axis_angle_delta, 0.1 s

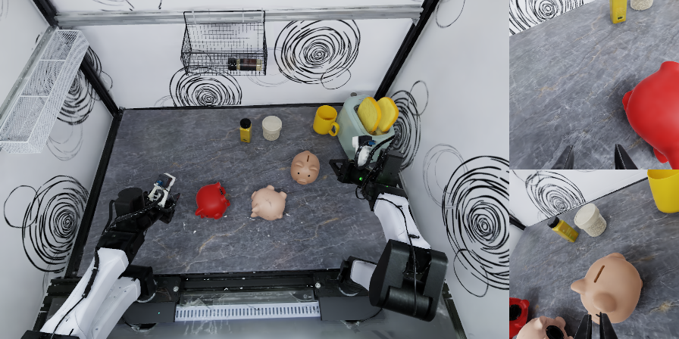R 341 -287 177, 73 51 -45, 22 -80 -55, 9. L 266 230 137, 78 -33 -53, -47 -87 -14, 33. Camera -109 -23 915, 51 -1 -86, -3 -100 0

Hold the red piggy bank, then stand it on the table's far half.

right position: -0.6 3.2 0.8; rotation: 0.71 0.47 0.53 10.5; gripper: 0.9
left position: -3.7 -1.6 0.5; rotation: 0.06 0.41 -0.91 8.8; gripper: 3.3
